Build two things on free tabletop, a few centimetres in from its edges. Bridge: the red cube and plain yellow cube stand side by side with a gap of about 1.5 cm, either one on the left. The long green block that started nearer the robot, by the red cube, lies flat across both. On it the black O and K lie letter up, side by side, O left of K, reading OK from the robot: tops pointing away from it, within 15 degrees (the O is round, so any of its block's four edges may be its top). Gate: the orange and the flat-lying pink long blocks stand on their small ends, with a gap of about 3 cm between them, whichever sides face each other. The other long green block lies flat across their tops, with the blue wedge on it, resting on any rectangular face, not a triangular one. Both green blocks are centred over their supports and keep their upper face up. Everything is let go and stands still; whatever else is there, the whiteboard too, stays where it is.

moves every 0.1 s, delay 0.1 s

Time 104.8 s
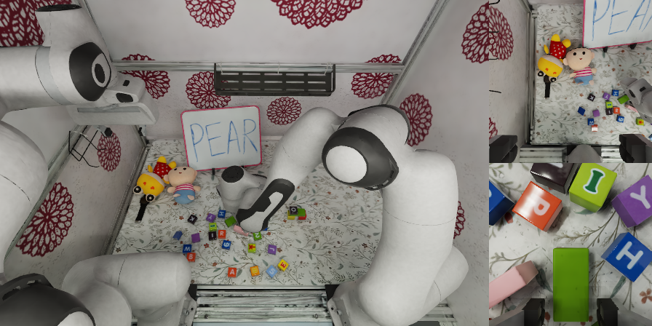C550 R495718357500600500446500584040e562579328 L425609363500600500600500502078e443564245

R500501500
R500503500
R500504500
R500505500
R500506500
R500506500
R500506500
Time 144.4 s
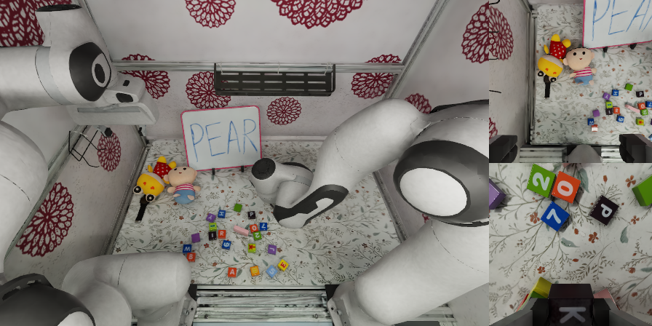C550 R535697362522596517445499583030e580561303 L425609363500600500600500502078e443564245

R553494491499529498490
R552495490499530498490
R552497490498530498490
R550498489498529498490
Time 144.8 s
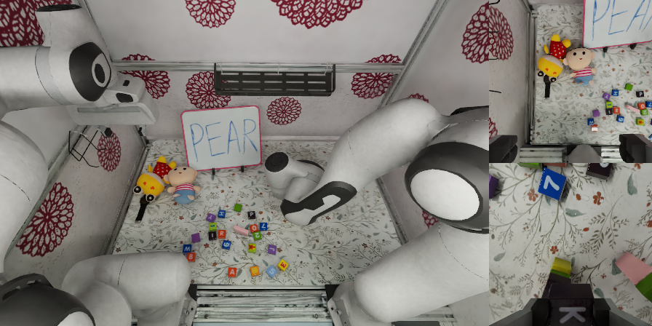C550 R547696363527596510470498595030e583559300 L425609363500600500600500502078e443564245

R538498489498521498490
R534501489498519499490
R530503488498518499490
R525503488498514499490
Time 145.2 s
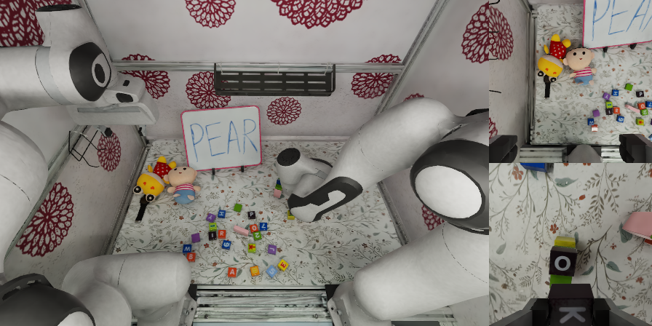C550 R557697363528596504491498600030e585559299 L425609363500600500600500502078e443564245

R519507488497510499490
R512510488497507499490
R509513489497505499490
R507513490497504499490
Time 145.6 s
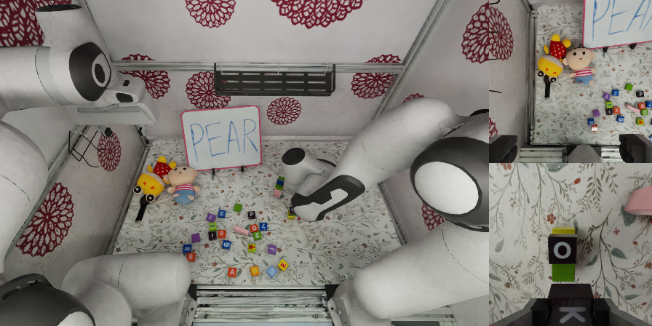C550 R561698362529596502501498600030e586559300 L425609363500600500600500502078e443564245

R507513491498502499490
R506513493
R506513494
R506512495
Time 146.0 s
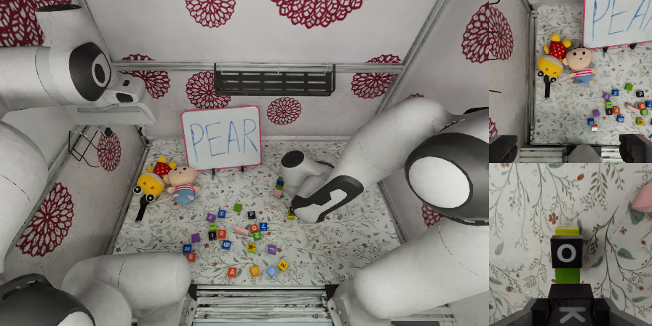C550 R561701361529596501502499600030e585559302 L425609363500600500600500502078e443564245

R506512495
R506510496
R506509496
R506507497
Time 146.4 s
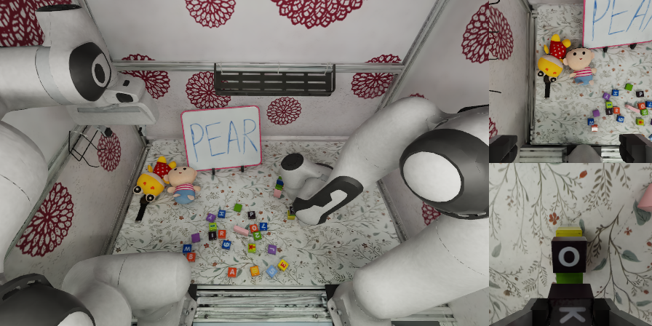C550 R561703361529596501502499600030e585560304 L425609363500600500600500502078e443564245

R506505497
R506504498
R505504498
R505503498
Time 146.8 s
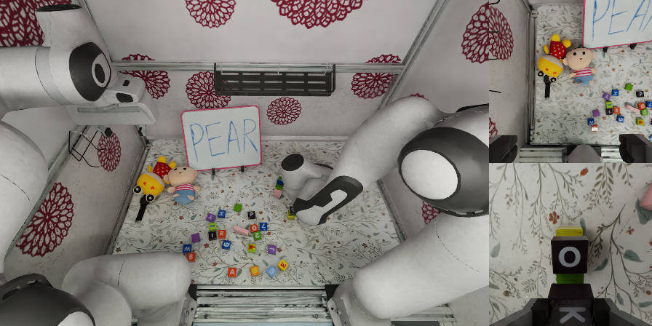C550 R562704361529596500503499600030e585560305 L425609363500600500600500502078e443564245

R503503497
R501501498
R499500498
R499499498
